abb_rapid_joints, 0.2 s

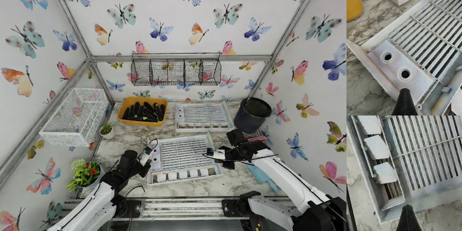R joints 15 67 47 -57 -19 -64, 200 -193 106, 12 38 -92, 98 -17 5, 0. L joints -24 45 16 -15 11 11, 213 175 71, 56 -46 -69, -63 -77 0, 0. Camera -53 42 802, 63 0 -77, -1 -100 0
T_ROB_R: MoveAbsJ [14.5,67.5,46.7,-56.5,-19.4,-64.0], vmax, fine, tool0;
T_ROB_R: g_MoveTo 0.0;
T_ROB_L: MoveAbsJ [-23.8,45.5,16.1,-15.1,11.0,10.6], vmax, fine, tool0;
T_ROB_L: g_MoveTo 0.0;

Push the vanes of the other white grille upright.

T_ROB_R: MoveAbsJ [20.9,70.3,49.0,-61.0,-21.5,-71.1], vmax, fine, tool0;
T_ROB_L: MoveAbsJ [-23.6,45.5,16.0,-16.8,10.6,10.6], vmax, fine, tool0;
